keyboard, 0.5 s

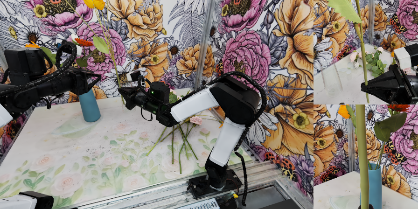R -150 344 601, -85 -15 51, 51 0 86, 4. L -217 239 515, 58 17 79, 81 -1 -59, 44. Camera 633, 0 57 82, 100 0 0

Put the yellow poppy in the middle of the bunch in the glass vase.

R> r1 s1 x4 L> d14 r8 w28 i1 q1 l4
